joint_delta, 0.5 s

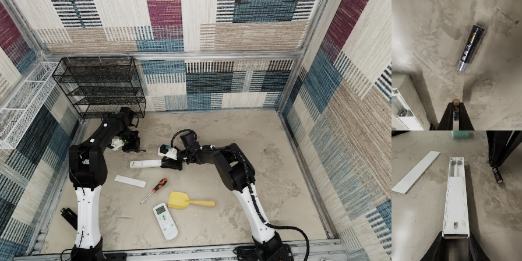R joints 31 137 89 3 -49 -39, 406 87 12, 0 88 -47, 100 0 0, 28. L joints -8 136 120 -69 9 -98, 475 216 37, 4 -16 -99, 100 1 4, 8. Camera -113 -54 891, 63 -2 -78, -5 -100 -1

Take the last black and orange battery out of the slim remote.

R498498498492507501472 L500520487516514499495
